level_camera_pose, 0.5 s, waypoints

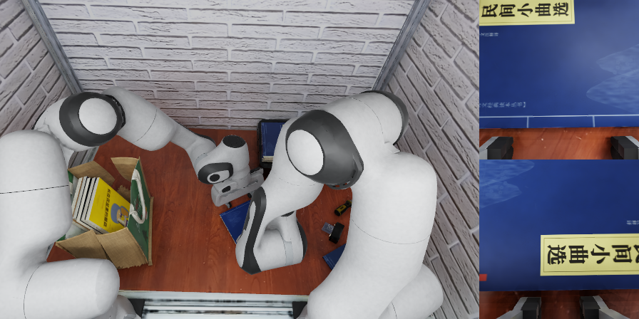R 102 879 380, -8 99 13, 87 0 49, 29. L 24 879 520, 9 98 -15, -88 1 -48, 76. Camera 891, 2 78 63, 100 -3 0
R525720345492599513587500549029 L506720380509598485412501452076

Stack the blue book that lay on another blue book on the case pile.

R523718349491598516587500549030 L509719374509598484413500451078
